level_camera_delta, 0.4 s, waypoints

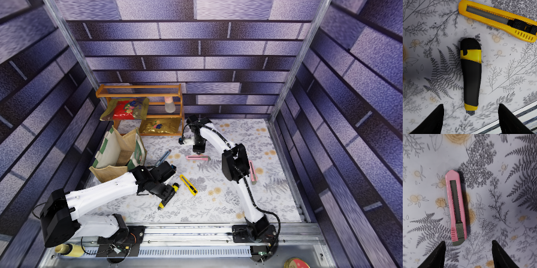R -14 795 554, -6 99 13, 7 -13 99, 56. L -176 788 299, 12 98 18, 85 -1 -52, 64. Camera 880, 0 76 64, 100 0 0

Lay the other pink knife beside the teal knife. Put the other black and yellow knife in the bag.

R495522491492494496501 L496524493496500506501
